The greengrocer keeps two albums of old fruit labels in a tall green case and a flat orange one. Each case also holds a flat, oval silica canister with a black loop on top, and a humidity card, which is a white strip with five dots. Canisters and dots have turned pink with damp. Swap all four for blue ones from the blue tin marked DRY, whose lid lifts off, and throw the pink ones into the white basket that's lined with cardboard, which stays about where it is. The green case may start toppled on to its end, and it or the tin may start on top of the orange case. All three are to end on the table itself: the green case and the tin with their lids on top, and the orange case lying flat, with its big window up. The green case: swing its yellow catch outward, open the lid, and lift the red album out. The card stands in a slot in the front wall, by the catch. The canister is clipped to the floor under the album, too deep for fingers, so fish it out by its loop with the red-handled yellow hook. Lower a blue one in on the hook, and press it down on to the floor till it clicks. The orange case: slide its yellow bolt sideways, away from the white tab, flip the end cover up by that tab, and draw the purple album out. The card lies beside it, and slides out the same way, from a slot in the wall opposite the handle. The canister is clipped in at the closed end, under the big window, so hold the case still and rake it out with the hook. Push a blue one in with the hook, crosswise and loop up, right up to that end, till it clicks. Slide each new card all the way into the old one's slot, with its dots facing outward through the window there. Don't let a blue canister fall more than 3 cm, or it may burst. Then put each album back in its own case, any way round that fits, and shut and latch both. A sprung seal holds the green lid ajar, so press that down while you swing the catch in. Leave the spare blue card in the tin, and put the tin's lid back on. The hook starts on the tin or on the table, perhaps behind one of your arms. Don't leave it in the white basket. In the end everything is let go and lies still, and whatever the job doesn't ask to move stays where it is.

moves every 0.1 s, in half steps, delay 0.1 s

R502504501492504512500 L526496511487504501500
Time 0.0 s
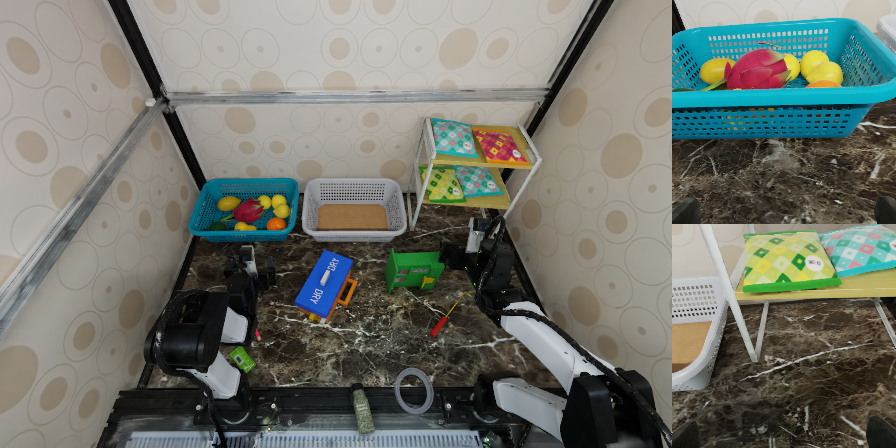C551 R591671376500535594600504499094 L441695373489522597599506509094

R502506501485508521500 L556492521474506502500
R502504501484508523500 L558482525474506502500
R506508492490514529493 L559480527469504503500
R508520478492520533493 L554502518458500505500
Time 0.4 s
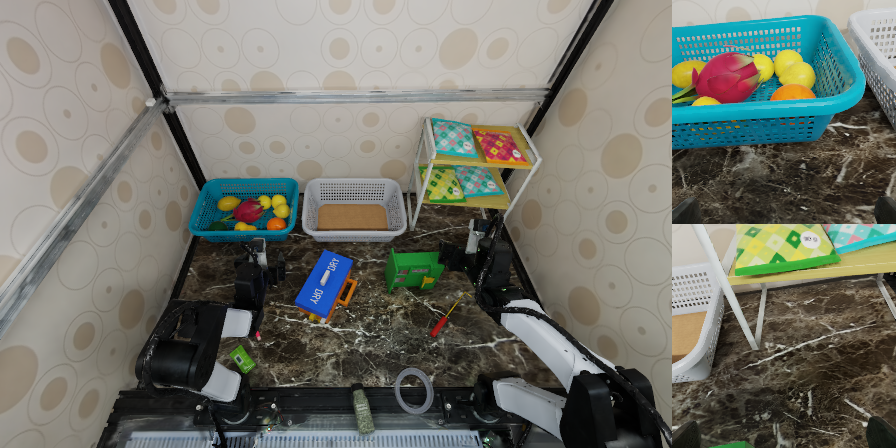C551 R591674375500542591599510496093 L451692377496529596600507502094

R506520477495518528500 L539514510459498506500
R505520479486518531500 L547506503458502505487
R506516485476518535500 L548502497454502507487
R504510491470518540500 L557486491452506506483
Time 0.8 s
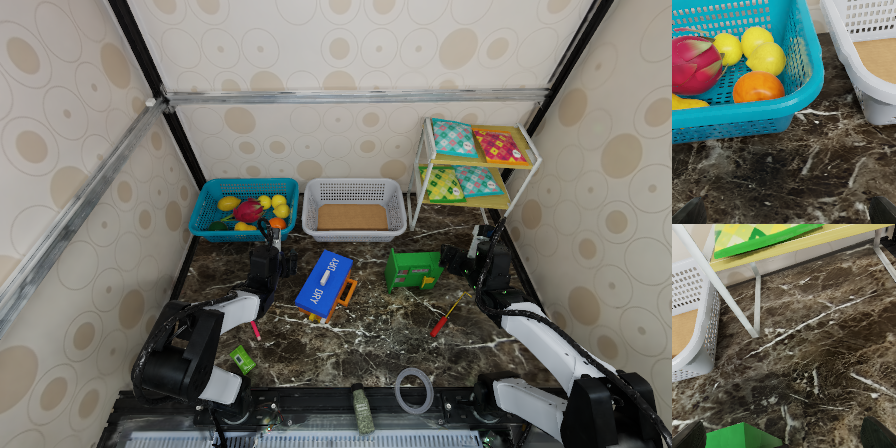C551 R592679371501548588597522487088 L460692380499547588600509496085

R501502498469516542500 L566476482451510505490
R500506500465516544500 L556486458447510507484
R496514495460516543500 L549492439441512508488
R495514494462516542500 L545496421442514506481
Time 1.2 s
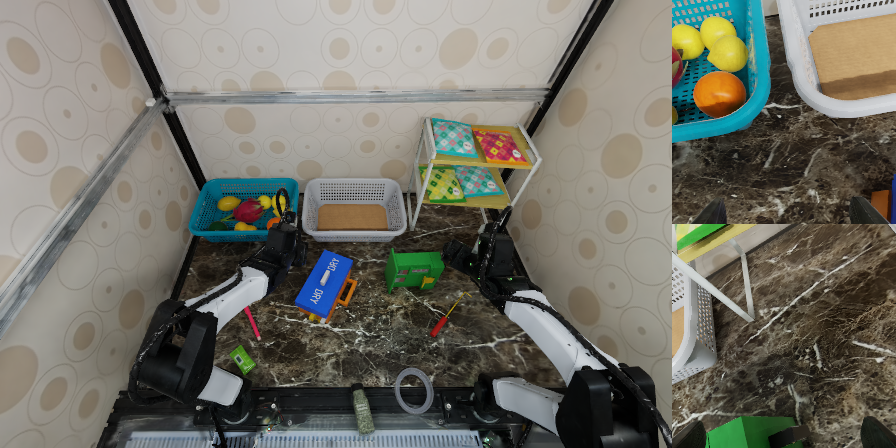C551 R593680371498561579590536474088 L472685380505563578599508487064

R493510493464514541500 L541494412445516506487
R494508491470512533500 L530498418452512506493
R493506493472512529500 L528490414458512505491
R492504494472512529500 L529480413462514505491
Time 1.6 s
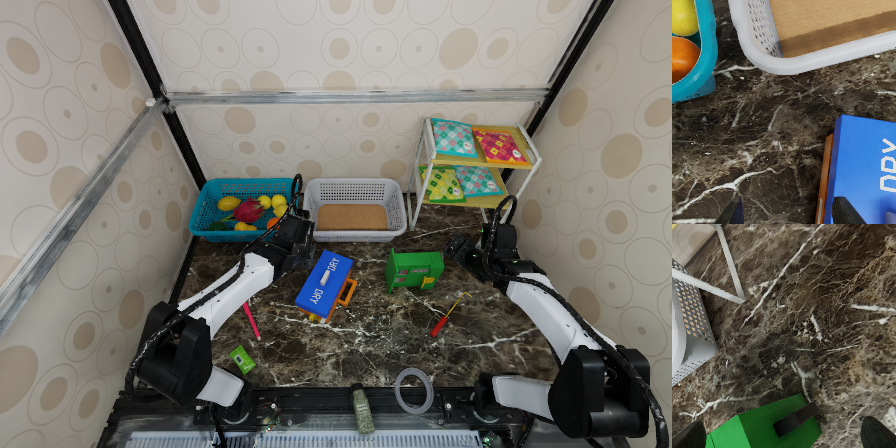C551 R593683371492573568580545461088 L480682370510578561597505477046

R495500497475512529500 L530474411466514503495
R497496498482510522500 L518478432476510503500
R496498495482508522500 L517484441479510502500
R492496497481508521500 L518486446482512502500
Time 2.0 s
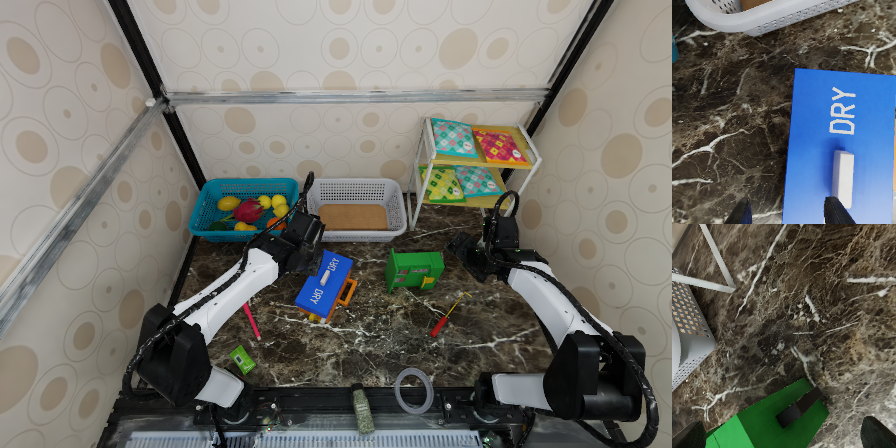C551 R592684370487579560573549451088 L486680360513587548595503469039

R497496501481510521500 L524480451484516501500
R496496499482508519500 L524480458487514501500
R495496497486506517500 L517486465489512502500
R495498497480510522500 L508490474492508502500
